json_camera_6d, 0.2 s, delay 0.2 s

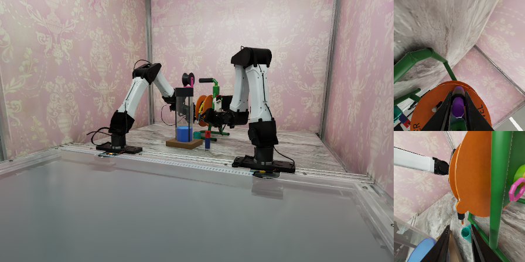R 36 -63 1141, -60 -3 80, 74 36 57, 35. L 35 -86 1355, 93 36 -6, 35 -81 47, 22. Camera 273, 0 -98 -19
{"right": {"position": [0.036, -0.063, 1.141], "rotation": [0.308, -0.932, 0.193, 0.736, 0.362, 0.572], "gripper": 0.035}, "left": {"position": [0.035, -0.086, 1.355], "rotation": [-0.117, 0.456, 0.882, 0.346, -0.814, 0.466], "gripper": 0.022}}

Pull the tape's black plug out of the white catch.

{"right": {"position": [0.026, -0.066, 1.153], "rotation": [0.356, -0.899, 0.255, 0.701, 0.438, 0.563], "gripper": 0.029}, "left": {"position": [0.035, -0.087, 1.355], "rotation": [-0.117, 0.455, 0.883, 0.346, -0.814, 0.466], "gripper": 0.000}}
